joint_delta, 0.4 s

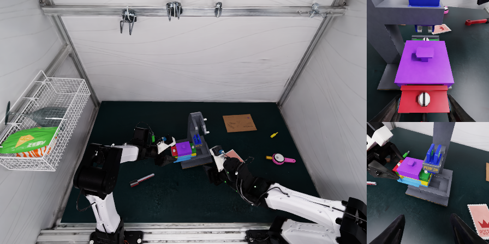R joints 48 66 30 3 15 10, 260 -74 138, 72 44 -53, 52 -86 -1, 65. L joints -12 106 52 2 53 48, 355 94 66, 19 -86 -48, -98 -21 -1, 66. Camera -121 56 877, 64 -1 -77, -1 -100 1

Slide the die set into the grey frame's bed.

R500500500500500500499 L484508506517489474487
